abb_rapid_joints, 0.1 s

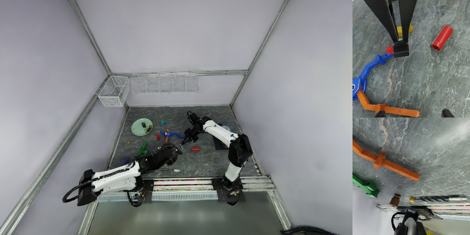R joints 33 103 85 -62 -32 78, 262 -25 137, -16 54 -83, -70 -65 -29, 9. L joints -66 55 38 -23 -21 9, 173 53 168, 60 -52 -61, -79 -52 -32, 47. Camera -108 38 889, 62 0 -78, -2 -100 -1
T_ROB_R: MoveAbsJ [32.9,103.3,84.7,-61.7,-32.4,78.1], vmax, fine, tool0;
T_ROB_R: g_MoveTo 9.0;
T_ROB_L: MoveAbsJ [-66.0,54.9,38.4,-22.6,-20.5,8.7], vmax, fine, tool0;
T_ROB_L: g_MoveTo 47.2;

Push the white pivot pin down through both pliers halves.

T_ROB_R: g_MoveTo 0.0;
T_ROB_L: MoveAbsJ [-67.0,57.5,36.7,-9.1,-26.0,5.0], vmax, fine, tool0;
T_ROB_L: g_MoveTo 47.8;
